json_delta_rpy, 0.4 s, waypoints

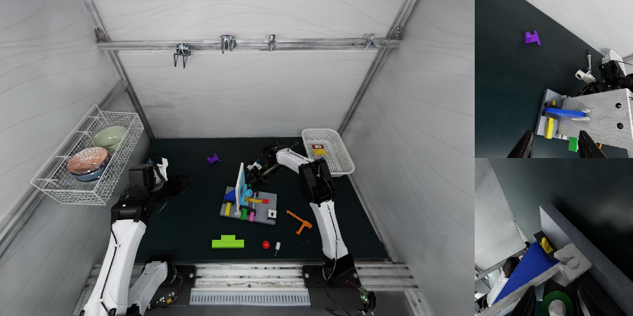R 362 -6 68, -36 78 -51, -8 -57 -82, 35. L 264 242 256, 72 -41 -57, 4 -79 62, 44. Camera -134 37 862, 65 1 -76, 0 -100 -1

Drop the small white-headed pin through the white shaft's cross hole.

{"right": {"position": {"x": 8.9, "y": -39.3, "z": 28.2}, "rotation": {"roll": -0.6, "pitch": 0.1, "yaw": -0.3}, "grip": 0.36}, "left": {"position": {"x": -0.1, "y": -0.1, "z": 0.1}}}
